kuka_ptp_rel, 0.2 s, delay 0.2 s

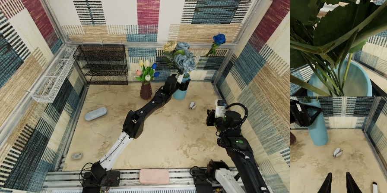R joints -2 39 36 -20 -1 0, 288 -313 234, 91 -3 -41, -4 -100 0, 24. L joints -43 157 150 6 1 -1, 556 -213 243, 72 -69 -3, -69 -72 3, 77. Camera -115 65 884, 62 -1 -78, -2 -100 0

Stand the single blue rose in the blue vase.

R: GRIP(23.7)
L: PTP_REL {A1 -0.02, A2 1.81, A3 0.22, A4 1.34, A5 -0.06, A6 -0.01}
L: GRIP(35.0)
